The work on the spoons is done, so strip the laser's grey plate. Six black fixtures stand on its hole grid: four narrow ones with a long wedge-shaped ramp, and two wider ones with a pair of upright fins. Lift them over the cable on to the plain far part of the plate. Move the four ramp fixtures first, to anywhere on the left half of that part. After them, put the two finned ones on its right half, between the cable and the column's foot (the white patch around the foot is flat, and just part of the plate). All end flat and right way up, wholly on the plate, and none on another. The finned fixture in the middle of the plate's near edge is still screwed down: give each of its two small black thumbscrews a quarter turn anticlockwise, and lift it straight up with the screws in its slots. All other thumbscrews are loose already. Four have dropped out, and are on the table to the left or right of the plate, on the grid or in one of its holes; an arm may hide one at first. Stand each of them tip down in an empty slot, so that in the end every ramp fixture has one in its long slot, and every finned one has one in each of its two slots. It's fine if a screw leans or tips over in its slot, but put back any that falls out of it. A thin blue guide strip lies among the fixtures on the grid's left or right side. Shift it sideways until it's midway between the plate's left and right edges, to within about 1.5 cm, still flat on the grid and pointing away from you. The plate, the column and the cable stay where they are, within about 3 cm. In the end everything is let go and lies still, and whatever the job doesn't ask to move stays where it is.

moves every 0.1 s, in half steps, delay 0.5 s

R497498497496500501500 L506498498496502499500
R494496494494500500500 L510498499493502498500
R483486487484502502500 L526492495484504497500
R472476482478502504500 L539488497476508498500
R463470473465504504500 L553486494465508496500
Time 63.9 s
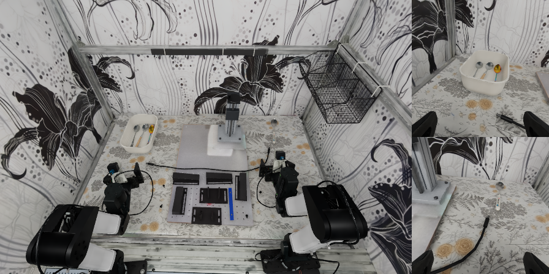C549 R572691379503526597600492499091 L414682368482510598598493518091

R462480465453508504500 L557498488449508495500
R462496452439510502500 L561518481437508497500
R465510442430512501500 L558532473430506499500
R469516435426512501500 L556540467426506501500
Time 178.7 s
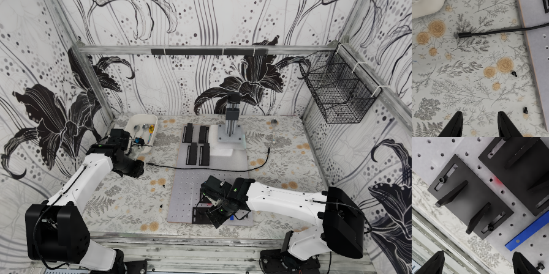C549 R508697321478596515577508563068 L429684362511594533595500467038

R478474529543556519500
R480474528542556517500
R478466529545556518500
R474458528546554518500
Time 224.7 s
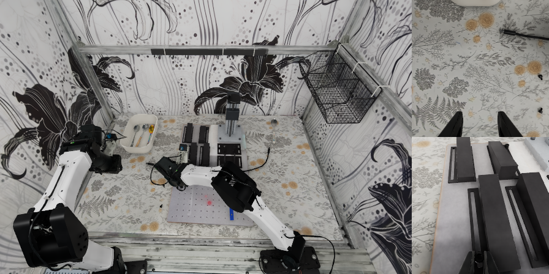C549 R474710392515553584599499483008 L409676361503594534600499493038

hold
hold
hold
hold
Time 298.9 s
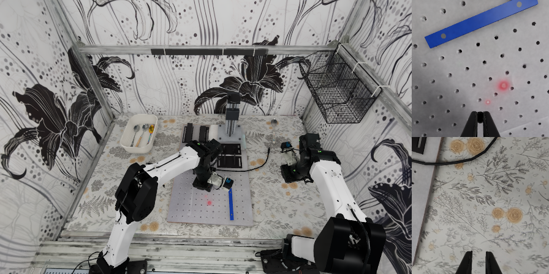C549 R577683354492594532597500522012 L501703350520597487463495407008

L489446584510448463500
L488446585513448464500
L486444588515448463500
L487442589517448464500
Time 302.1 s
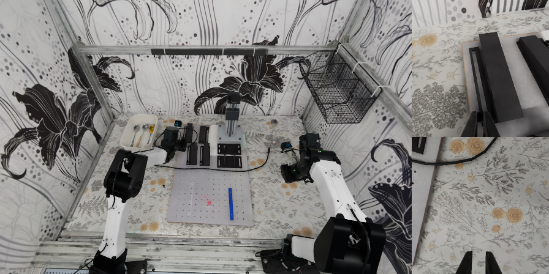C549 R577683354492594532597500522012 L466708426520556580597502475008

L508480516514496493500
L507480514513496495500
L507480513511496496500
L505480513511496496500
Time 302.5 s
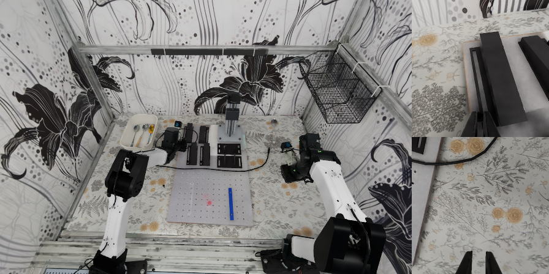C549 R577683354492594532597500522012 L466709427520555581597502476008

L505480513511498496500
L505480513511498496500
L504480511509498497500
L503482509508498497500
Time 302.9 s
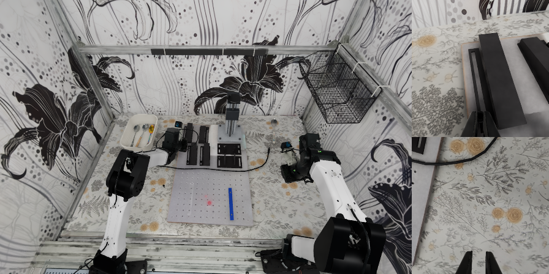C549 R577683354492594532597500522012 L467709427520554582597501476008

L502484506506498498500
L499488504
L499492504
L501494502
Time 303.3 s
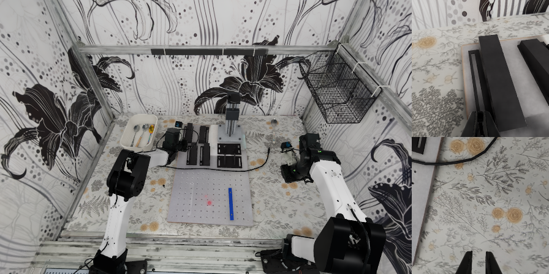C549 R577683354492594532597500522012 L467709428519552583597501476008

L501494502
L501496502
L501496502
L501494502
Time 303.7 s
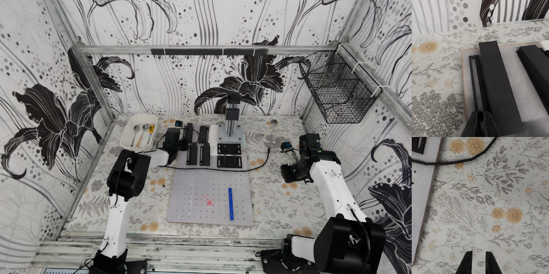C549 R577683354492594532597500522012 L468708429519550584597501477008

L501496502
L500496500
hold
hold
hold
L502498499
hold
L504498499
L506498498
L504498499
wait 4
L501502502
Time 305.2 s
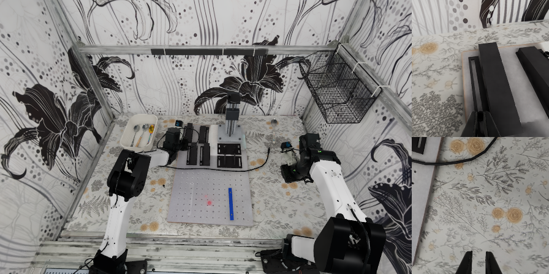C549 R577683354492594532597500522012 L468707429519550584597501477008

L500506500
L500510500
L499514498497500499500
L501520497
L501522497
L499522498
L499522498
L499522498
L499522498
L499522498
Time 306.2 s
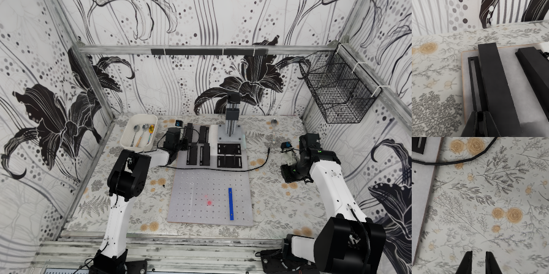C549 R577683354492594532597500522012 L468707429519550584597500478008

L499520498
L501512497
L501504497
L501504497
L499506498
L501506496
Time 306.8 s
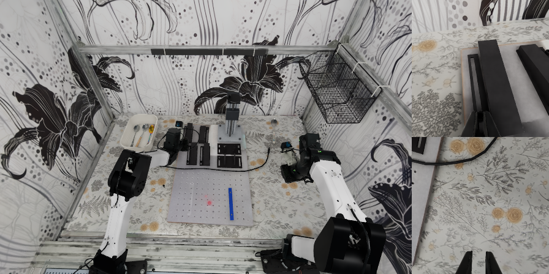C549 R577683354492594532597500522012 L468709429519551584597500478008

L501506496
L499504496
L499504498
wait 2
L500500500499500503514
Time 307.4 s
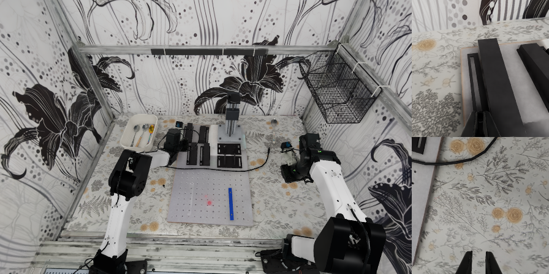C549 R577683354492594532597500522012 L468710429519550584597500478008

hold
L500500500499500503496
L500500500498500501494
hold
